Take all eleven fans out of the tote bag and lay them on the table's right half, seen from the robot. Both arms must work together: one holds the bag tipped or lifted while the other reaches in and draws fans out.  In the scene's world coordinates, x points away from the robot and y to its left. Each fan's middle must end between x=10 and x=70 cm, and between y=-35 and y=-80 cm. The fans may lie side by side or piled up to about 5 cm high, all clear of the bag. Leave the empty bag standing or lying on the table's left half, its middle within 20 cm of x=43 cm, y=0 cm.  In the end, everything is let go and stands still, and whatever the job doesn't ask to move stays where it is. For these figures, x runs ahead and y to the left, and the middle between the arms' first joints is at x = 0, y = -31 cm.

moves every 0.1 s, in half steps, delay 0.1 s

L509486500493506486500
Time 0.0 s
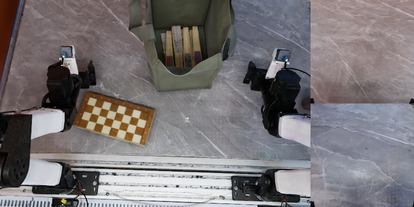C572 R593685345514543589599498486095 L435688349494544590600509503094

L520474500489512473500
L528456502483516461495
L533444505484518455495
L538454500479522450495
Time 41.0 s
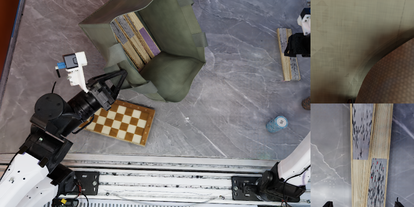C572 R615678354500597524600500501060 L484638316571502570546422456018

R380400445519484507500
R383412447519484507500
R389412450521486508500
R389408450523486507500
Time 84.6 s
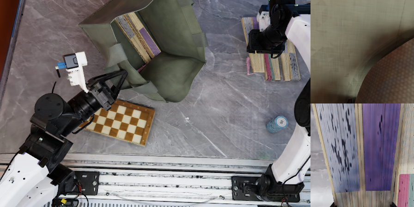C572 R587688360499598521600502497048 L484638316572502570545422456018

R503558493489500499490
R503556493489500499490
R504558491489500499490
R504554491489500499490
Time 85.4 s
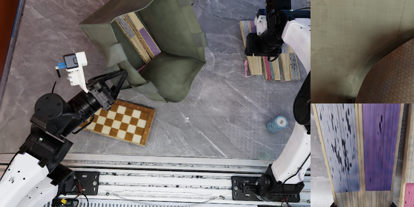C572 R587693360499598521600502497048 L484638316572502570545422456018

R504536491489500499490
R504532491489500499490
R503518493494500499490
R502504496
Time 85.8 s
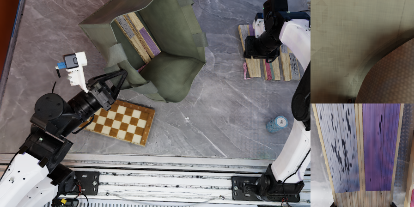C572 R587698359499599517600501497048 L484638316572502570545422456018

R501496498
R501496498
R501496498
R499496497
R498496499
R498496499
R500496500
R499496502
R499496502
R499496502
R499496502
R499496502
R499496502
R499496502
R499496502
R499496502
hold
R499496502500500500514
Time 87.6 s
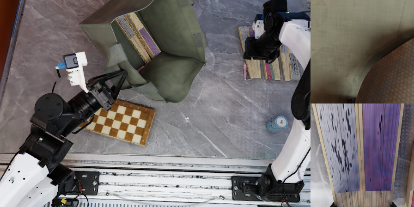C572 R587698358499599516600501497048 L484638316572502570545422456018

R499496502500500500511
R501496503500500500510
hold
hold
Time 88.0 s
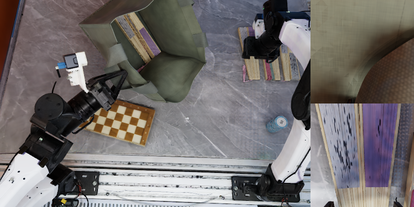C572 R587697359499599517600501497058 L484638316572502570545422456018

hold
R495458491
R491412487502498501500
R479376475509494500500
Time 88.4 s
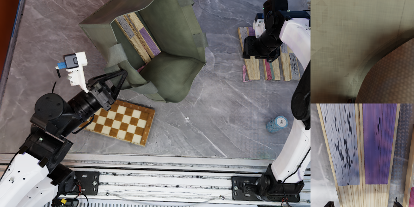C572 R587694358499599516600501497058 L484638316572502570545423456018

R469356463517490501500
R452362446521484503500
R442380440522478504500
R439402432521476503500
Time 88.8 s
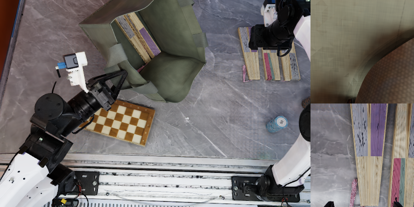C572 R583668354498595531600501503058 L484638316572502570545423456018

R439412433521476503500
R434412438523474507500
R433410442525472507500
R422416441526470510500
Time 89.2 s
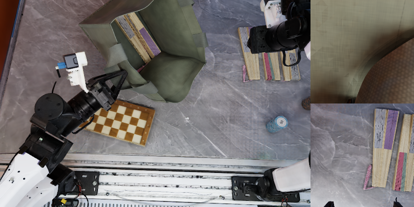C572 R573650344492589545599501516058 L484638316572502570545423456018

R412422443526468510500
R409446450524468511489
R412462461519470511489
R419476470516474512494
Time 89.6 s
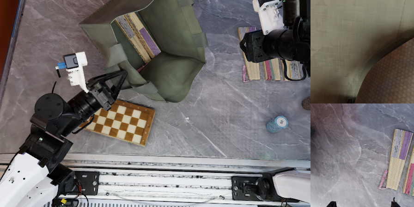C572 R561636334480581555595501532048 L484638316572502570545423456018

R415480480517474515491
R408480483521474517491
R409478486523474517495
R407474487524476520490
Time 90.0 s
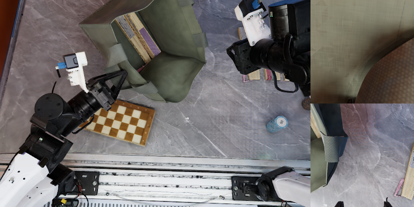C572 R548633329469576558589502546040 L484638316572502570545423456018

R406472489523476522491
R408474490521476521495
R403480494521476521489
R399488499521478521489
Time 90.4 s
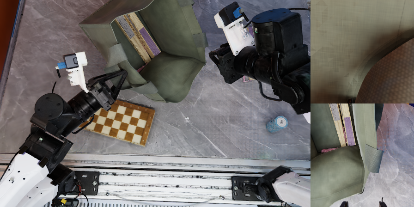C572 R535629325456568559582503557026 L484638316572502570545423456018

R395494501519478520494
R402508520516484517500
R411524540511490514500
R415546553506494510500
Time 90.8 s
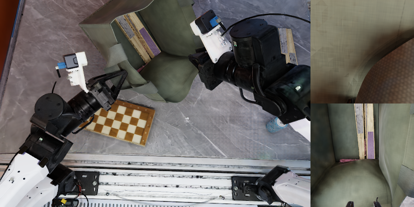C572 R522629324446560558575503567021 L484638316572502570545423456018

R423562559502496505500
R430564560500498504500
R433562561
R450542545502500505500
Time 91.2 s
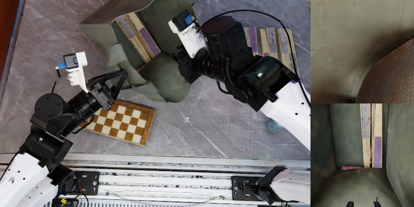C572 R513640332446563556573503568021 L484638316572502570545423456018

R449540542502500505500
R447542546
R438554557502500505500
R449538547
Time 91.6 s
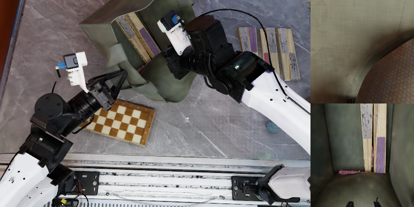C572 R507649337446565554573503568021 L484638316572502570545423456018

R449534547504502506500
R447530550507502508500
R439540560507502508500
R452538546504500506500
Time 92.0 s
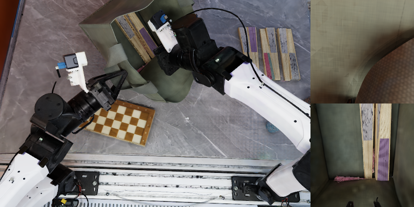C572 R502656343447566554573503568021 L484638316572502570545423456018

R454546545504500506500
R451544548505500509500
R447546557506500510500
R454542547505502509500
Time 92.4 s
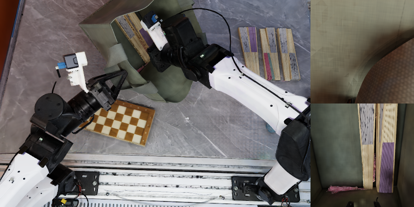C572 R497664349448567553573503568021 L484638316572502570545423456018

R462538539506502507500
R465526537506502510500
R462522538506500510500
R464526534505500509500
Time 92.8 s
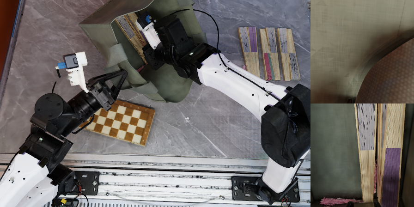C572 R494670353448566553573503568021 L484638316572502570545423456018

R471528528504500506500
R475524524504502506500
R476522522504502506500
R475518524506500507500
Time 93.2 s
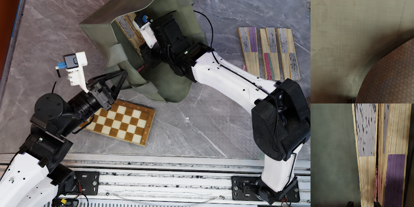C572 R492673355448566553573503568021 L484638316572502570545423456018

R475520524504500506500
R476522522504500506500
R480520519504500506500
R484516515504502506500
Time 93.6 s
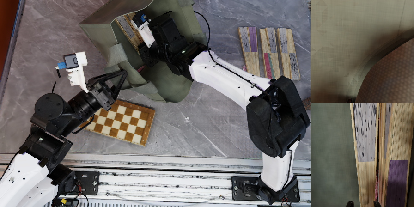C572 R491675357447566554573503568021 L484638316572502570545423456018

R485512513504502506500
R486510511504500506500
R486512511502500505500
R487514509
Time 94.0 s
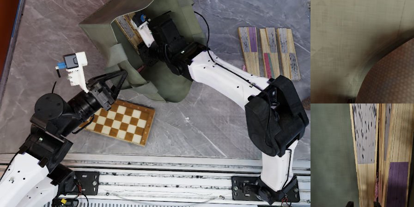C572 R490674358447565554573503568021 L484638316572502570545423456018

R488512507
R491508505
R492498503
R495494502
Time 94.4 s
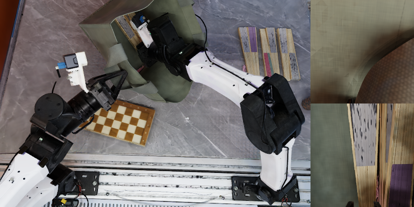C572 R489677359446564555573504568021 L484638316572502570545423456018

R496496498
hold
hold
R499502497
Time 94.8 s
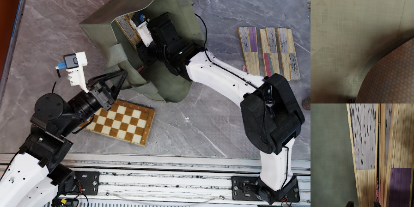C572 R489676359446564555573504568021 L484638316572502570545423456018

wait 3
R491512509
R483522516
R481528522
R490526513
R495514506
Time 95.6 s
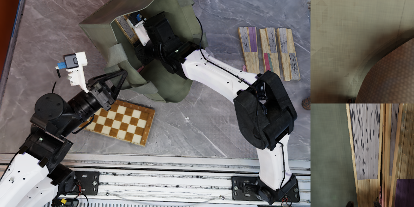C572 R486680362446564554573504568021 L484638316572502570545423456018

hold
R498494504
R499496502
R499498502502500501513
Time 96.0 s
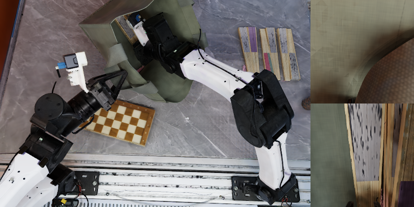C572 R486680362446564554573504568023 L484638316572502570545423456018

R500498500502500501513
R500498500502500501508
hold
hold
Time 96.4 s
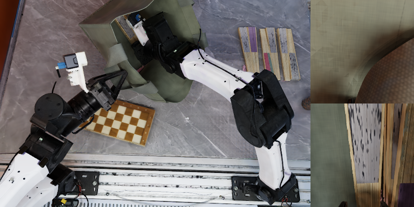C572 R486679362445563555573504568033 L484638316572502570545423456018

R503504499
R499510502
R496516505
R494522508
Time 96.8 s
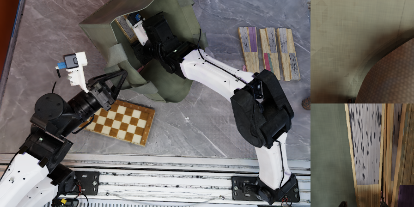C572 R485680362445563555573504568033 L484638316572502570545423456018

R495520506
R491516509
R490516511
R488520512
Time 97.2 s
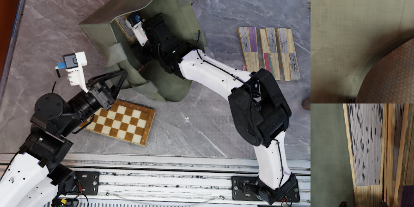C572 R485681363445563555573504568033 L483638317571502570545422457018

R490524511
R493524506
R496524505 L502500496
R497524501 L504500497
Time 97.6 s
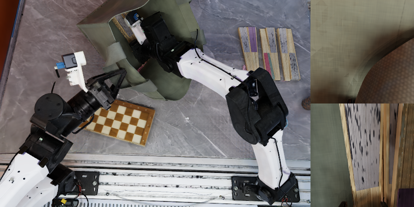C572 R484681364445562556573504568033 L483638317570502571546422457018

R497524501 L504500497
R497524501 L504500495
R497524501 L504500495
R497524501 L504500495
R498524499 L504500495
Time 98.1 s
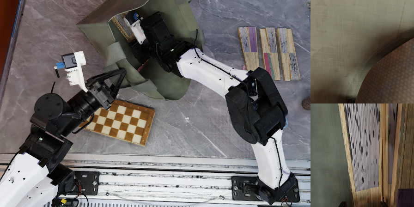C572 R484681365445562556573504568033 L483638317570502571546422457018

R499524497 L504500495
R499526497 L504500495
R499524497 L504500495
R499524497 L504500497
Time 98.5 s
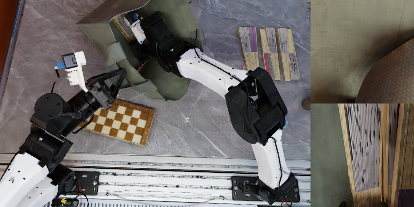C572 R484681365445562556573504568033 L483638317570503571547423457018

R499526497 L504500497
R499524497
R499524497
R499524497
R499524497
R499524497
R499524497
R499524497
R499524497
R506514492
R511504485498500499500
R518496480
R525486474
R523488475
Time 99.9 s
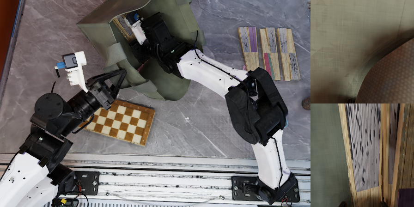C572 R484681364445561557573503568033 L483638317571503571546423456018

R518486480
R514486484
R513486486
R513486486
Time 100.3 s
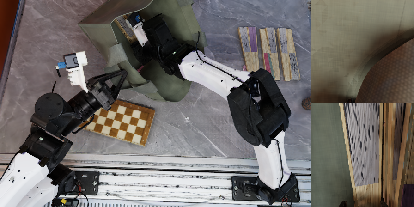C572 R485681363445561557573503568033 L484638317572503570546423456018

R513484486
R512486488 L496500503
R507486494 L494500504
R503486499 L493500506500494500490
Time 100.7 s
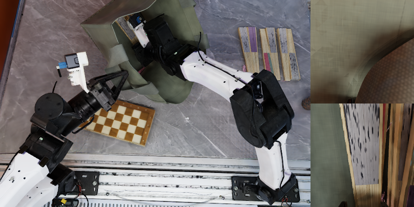C572 R486681361446563555573504568033 L485638316574502568544422455018

R501490503 L489500508500492500490
R501494503 L489500508500492500490
R502496505 L489500508500492500490
R501496503 L491500509502492501490
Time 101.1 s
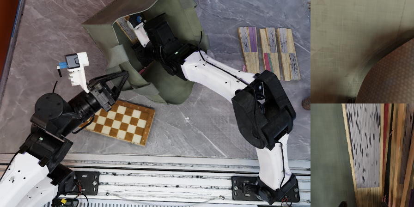C572 R486680361445563555573504568033 L485638316574502568544422455018

R501496503 L492502507501494503490
R499496502 L493500506501494503490
L493500506
L493500506
L495502506
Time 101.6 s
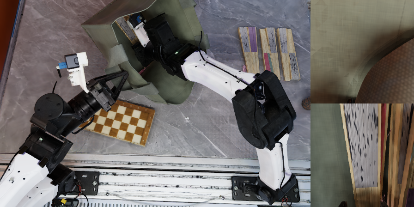C572 R486680361445563555573504568033 L484638316573502568544422456018

L495502506
L496502505
L496502505
L496500505
L498500504
L498502504
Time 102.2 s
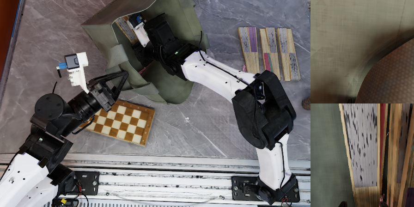C572 R486680361445563555573504568033 L484638316573502568544422456018

hold
hold
hold
hold
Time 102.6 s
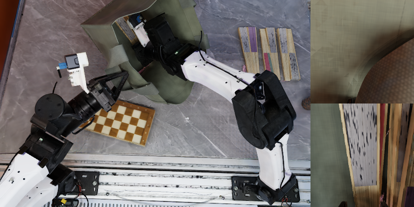C572 R486679361445563555573504568033 L484638316573502568544422455018

hold
hold
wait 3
R500500500502500501509
R500500500502500501509
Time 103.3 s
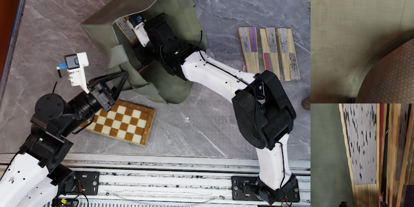C572 R486679361445562555573504568037 L484638316573503569545423455018

R500500500502500501505
hold
hold
hold
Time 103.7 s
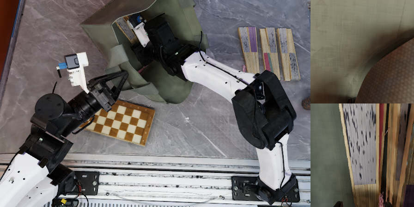C572 R486679361445562556573504568041 L484638316573503569545423455018

R496508503
R495516506
R492520507498500499500
R492522507
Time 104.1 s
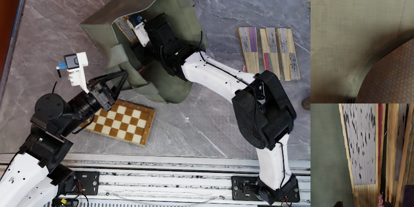C572 R486679362444561556573504568041 L484638316572503569545423455018

R492528507
R490534511
R490538513
R487542514
R489542515495500497500
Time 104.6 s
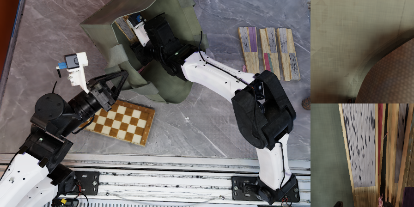C572 R485679362444561556573504568041 L484638316572503569545423456018

R490538511495500497500
R491534509495500497500
R492534507495500496500
R494534508495500496500
